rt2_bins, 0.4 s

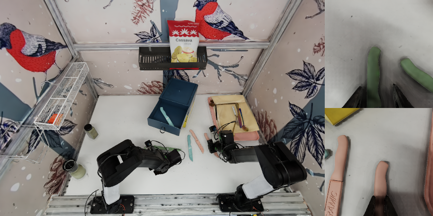R 328 -228 15, 67 22 -71, 31 -95 0, 16. L 241 129 14, 60 34 -72, 50 -86 1, 43. Camera -125 66 884, 64 0 -77, -1 -100 0

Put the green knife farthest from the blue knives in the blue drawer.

0 130 128 140 128 127 128 255 128 128 128 128 129 128 166
